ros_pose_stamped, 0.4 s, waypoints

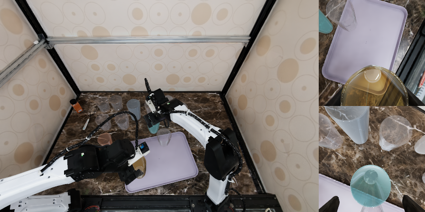R 392 -39 158, 42 29 -86, 56 -83 0, 93. L 132 35 185, 25 -44 -86, -87 -49 0, 83. Camera -61 -58 798, 64 -1 -77, -1 -100 1
right_pose: {position: {x: 0.3920, y: -0.0391, z: 0.1580}, orientation: {x: -0.922, y: -0.283, z: -0.253, w: 0.078}}
right_gripper: {position: 0.0926}
left_pose: {position: {x: 0.1323, y: 0.0347, z: 0.1849}, orientation: {x: 0.833, y: -0.487, z: 0.227, w: 0.133}}
left_gripper: {position: 0.0825}

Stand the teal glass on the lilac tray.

right_pose: {position: {x: 0.3908, y: -0.0396, z: 0.1557}, orientation: {x: -0.922, y: -0.284, z: -0.250, w: 0.078}}
right_gripper: {position: 0.0932}
left_pose: {position: {x: 0.1262, y: -0.0163, z: 0.1807}, orientation: {x: 0.792, y: -0.546, z: 0.225, w: 0.154}}
left_gripper: {position: 0.0783}
